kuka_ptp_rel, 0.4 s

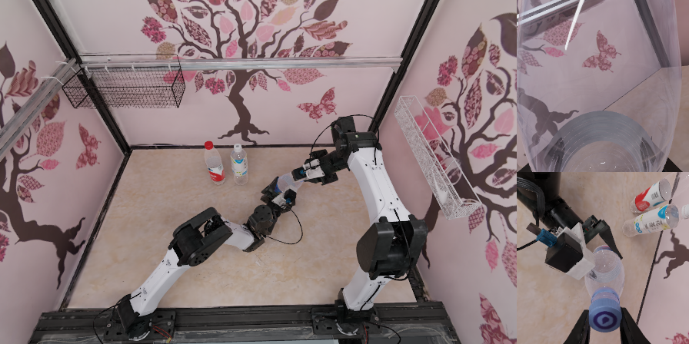R joints 3 97 101 -73 -29 -108, 367 -204 250, 28 50 -82, 82 31 47, 30. L joints -55 143 80 71 -28 34, 422 -148 123, 89 -43 14, -32 -81 -50, 67. Camera -141 -46 881, 64 -1 -77, -2 -100 -1

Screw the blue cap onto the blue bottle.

R: PTP_REL {A1 0.52, A2 0.12, A3 -1.13, A4 1.45, A5 0.13, A6 0.50}
R: GRIP(19.1)
L: GRIP(58.7)
